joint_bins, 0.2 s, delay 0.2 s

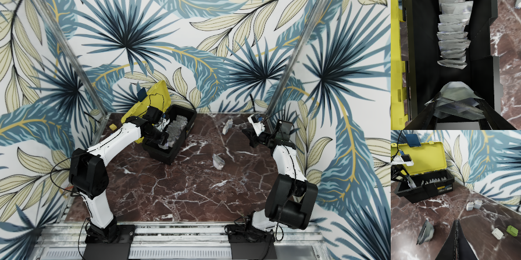R joints -20 85 61 -16 -54 -35, 401 -301 235, 69 62 -38, 67 -74 0, 0. L joints -25 108 92 -50 0 1, 412 112 154, 37 -18 -91, -44 -90 0, 57. Camera -118 -58 894, 62 -1 -78, -1 -100 0

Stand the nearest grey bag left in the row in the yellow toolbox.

128 128 128 128 128 128 0 128 130 125 133 129 128 109
